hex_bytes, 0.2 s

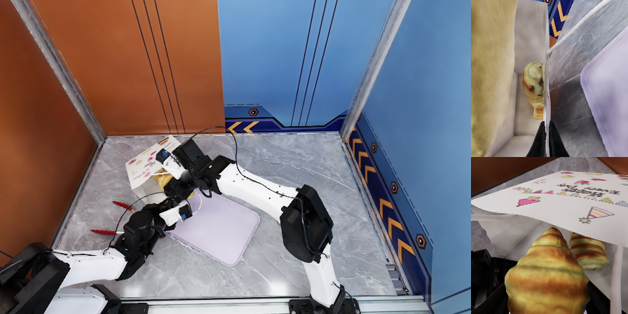R -201 664 468, -63 71 32, 48 4 88, 73. L -230 733 454, 20 23 95, 39 87 -30, 2. Camera 863, -1 75 66, 100 1 0

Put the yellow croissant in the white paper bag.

8248108C68067F47F73EC800800800800800800FFF
